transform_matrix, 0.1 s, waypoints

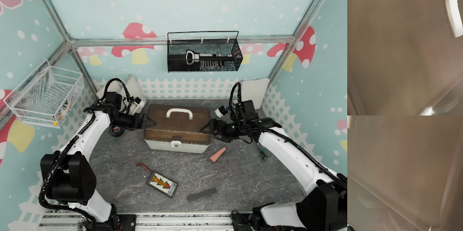R 321 -115 207, 26 72 -65, 12 -69 -71, 92. L 370 163 206, 20 -77 -61, -38 -63 68, 93. Camera -55 44 795, 63 0 -77, -1 -100 0
right matrix: 0.958 0.119 0.259 0.321 -0.108 -0.689 0.716 -0.115 0.264 -0.715 -0.648 0.207; gripper: 0.092
left matrix: 0.904 -0.376 0.205 0.370 -0.090 -0.635 -0.767 0.163 0.418 0.675 -0.607 0.206; gripper: 0.093

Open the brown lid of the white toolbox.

right matrix: 0.939 0.168 0.299 0.331 -0.112 -0.673 0.732 -0.110 0.324 -0.721 -0.613 0.220
left matrix: 0.907 -0.379 0.185 0.361 -0.099 -0.619 -0.779 0.156 0.410 0.688 -0.598 0.214
